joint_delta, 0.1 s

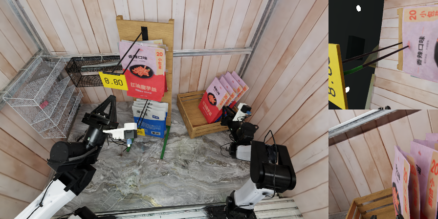R joints -16 95 31 72 -22 23, 432 -368 232, 99 9 13, 13 -93 -34, 19. L joints -36 53 49 37 -5 101, 262 128 513, 72 -43 54, 53 -15 -83, 2. Camera -94 -9 858, 66 -4 -75, -8 -100 -1

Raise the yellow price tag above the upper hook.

R498526524521513500501 L495508514520476520500
